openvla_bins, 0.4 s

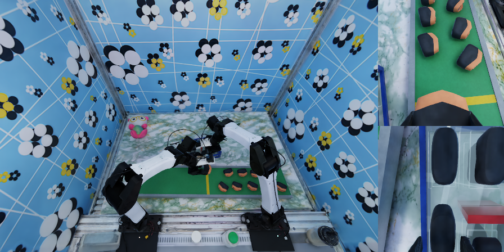R 114 150 938, -32 66 68, -19 -75 63, 38. L 84 224 805, 72 49 49, -10 77 -63, 52. Camera 893, -1 -63 -77

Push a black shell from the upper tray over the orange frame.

128 131 131 128 128 128 103 128 128 128 128 128 128 104
